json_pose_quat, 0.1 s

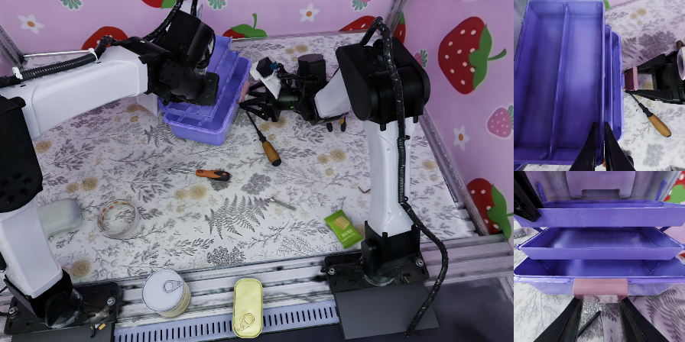R 450 -93 62, 37 89 -26, 92 -38 -1, 46. L 403 7 146, 53 -21 -82, -38 -93 0, 9. Camera -132 -45 697, 50 -6 -86, -12 -99 0
{"right": {"position": [0.450, -0.093, 0.062], "rotation": [0.340, -0.662, -0.440, -0.502], "gripper": 0.046}, "left": {"position": [0.403, 0.007, 0.146], "rotation": [0.057, 0.936, -0.184, 0.294], "gripper": 0.009}}

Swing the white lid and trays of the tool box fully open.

{"right": {"position": [0.451, -0.093, 0.062], "gripper": 0.035}, "left": {"position": [0.403, 0.007, 0.142], "rotation": [0.057, 0.936, -0.187, 0.291]}}
